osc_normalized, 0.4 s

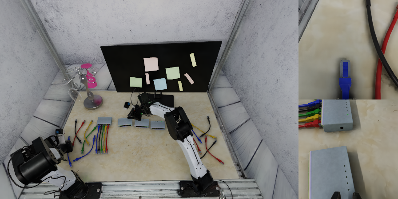R 437 89 55, 6 78 -62, 100 -8 -1, 11. L 267 474 13, 72 16 -68, 22 -97 0, 5. Camera -146 -47 877, 67 -1 -74, -1 -100 -1

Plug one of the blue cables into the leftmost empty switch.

[0.000, 0.000, 0.000, 0.000, 0.000, 0.000, 0.74, -0.023, -0.071, 0.330, -0.007, 0.014, 0.004, 1.00]
